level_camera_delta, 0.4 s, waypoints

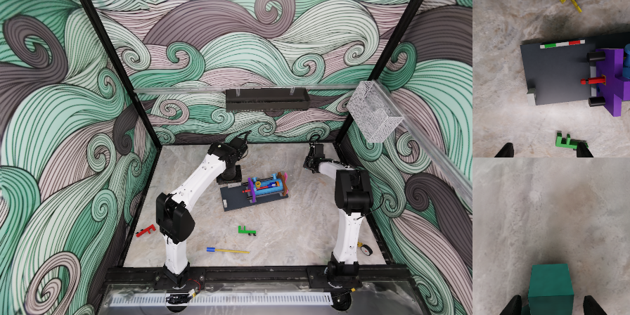R 415 871 661, 26 77 58, 91 0 -41, 49. L -45 706 451, -1 98 21, 99 -1 11, 51. Camera 905, -2 77 64, 100 2 0

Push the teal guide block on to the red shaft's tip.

R502498504502499499501 L501499498500500500499
